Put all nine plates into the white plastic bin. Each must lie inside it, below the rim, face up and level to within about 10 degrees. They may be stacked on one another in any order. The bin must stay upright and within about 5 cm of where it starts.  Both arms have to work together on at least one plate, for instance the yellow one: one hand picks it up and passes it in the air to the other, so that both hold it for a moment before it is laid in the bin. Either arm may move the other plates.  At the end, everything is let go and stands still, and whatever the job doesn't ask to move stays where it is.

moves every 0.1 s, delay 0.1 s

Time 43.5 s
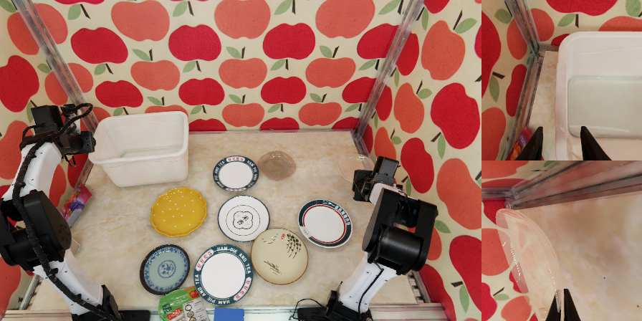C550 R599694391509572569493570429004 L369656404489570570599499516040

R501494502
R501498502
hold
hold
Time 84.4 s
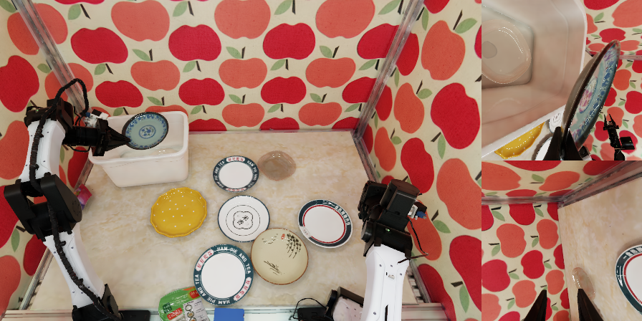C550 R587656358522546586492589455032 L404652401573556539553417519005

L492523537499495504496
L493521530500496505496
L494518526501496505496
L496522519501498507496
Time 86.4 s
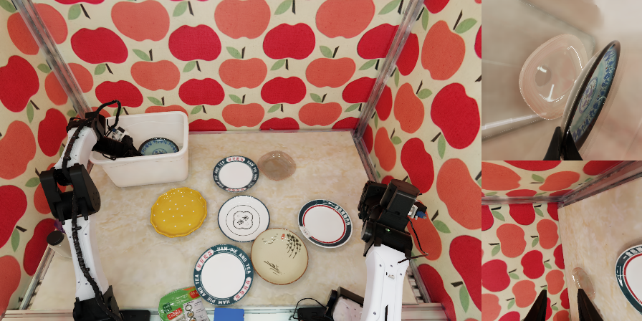C550 R587656358522546586492589455032 L402688413557578527572437530005

L497526509498497506496
L498527508498497506496
L498525508498497506496
L497522507499498505496
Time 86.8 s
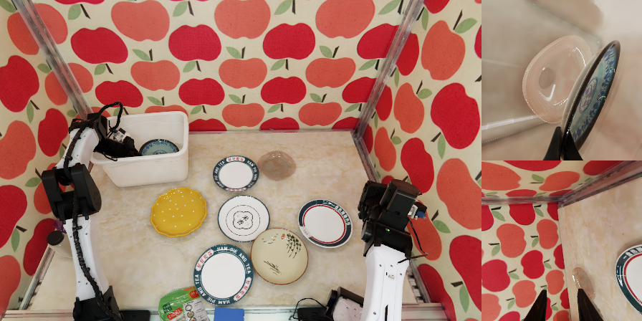C550 R587656358522546586492589455032 L403690413556579526572438531005

L497518508500498505496
L496517508500498505496
L496517507500498505496
L497517507500498504496
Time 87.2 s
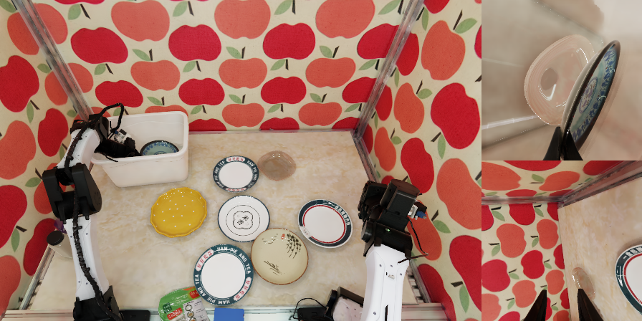C550 R587656358522546586492589455032 L403691413555579526573439531005

L497515506499498504496
L498511505
L499504503
L499498503
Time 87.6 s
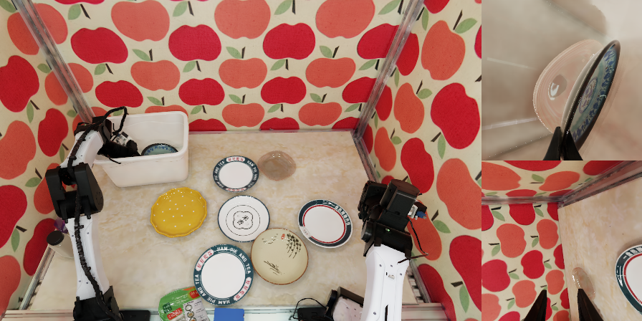C550 R587656358522546586492589455032 L402696414552582525574442534005

L499494502
L500494501
L500494501
L500494501
L500494501
L500495501
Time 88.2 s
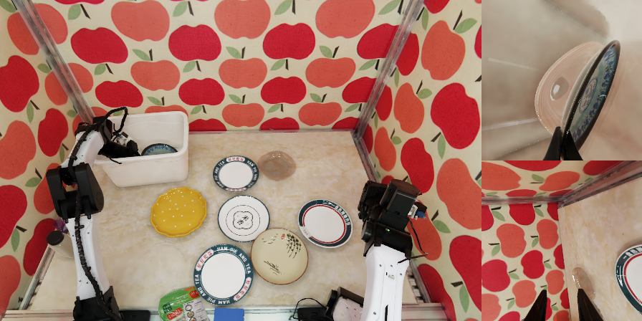C550 R587656358522546586492589455032 L402696415551582526575443534005

L500496500
L500497499
L500498499
L500498499
L500498499
L500498500
L500498500
L500498500
L500498500
L500498500
L501502500
L501506500499499500496
L501506500
L501506500
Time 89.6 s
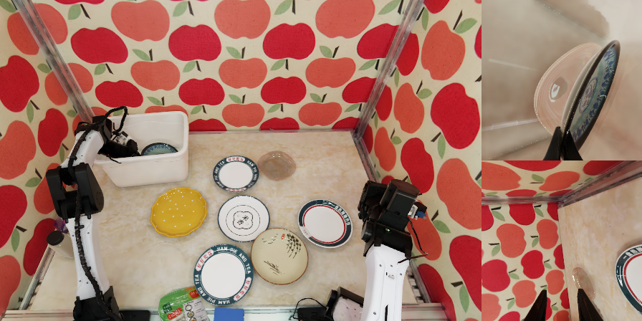C550 R587656358522546586492589455032 L402696415551582526575443534005

L501506499499500500514
L501506499499500501509
L501506499499500501506
L501506499
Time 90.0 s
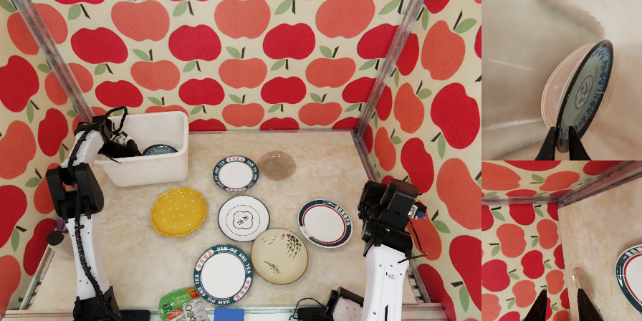C550 R587656358522546586492589455032 L402696415551582526574442534015

L501506499
L501506498
L501505499
L499508500499500502506
